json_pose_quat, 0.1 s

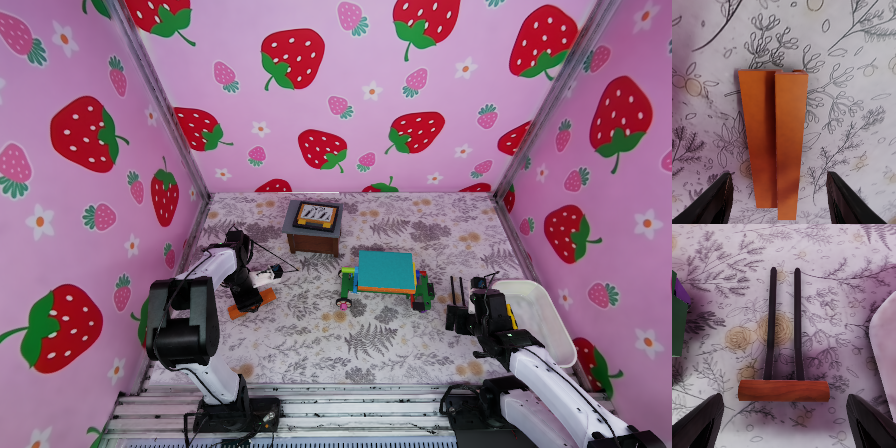R 234 -302 49, 63 -9 -77, -12 -99 1, 92. L 289 320 39, 0 0 -100, -88 -48 0, 67. Camera -122 61 885, 64 0 -77, -1 -100 -1
{"right": {"position": [0.234, -0.302, 0.049], "rotation": [0.027, 0.940, -0.057, 0.335], "gripper": 0.092}, "left": {"position": [0.289, 0.320, 0.039], "rotation": [0.000, -0.861, 0.509, 0.000], "gripper": 0.067}}

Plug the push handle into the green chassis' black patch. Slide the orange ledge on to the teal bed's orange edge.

{"right": {"position": [0.240, -0.303, 0.043], "rotation": [0.024, 0.936, -0.065, 0.344], "gripper": 0.093}, "left": {"position": [0.294, 0.320, 0.028], "rotation": [0.004, -0.860, 0.510, -0.005]}}
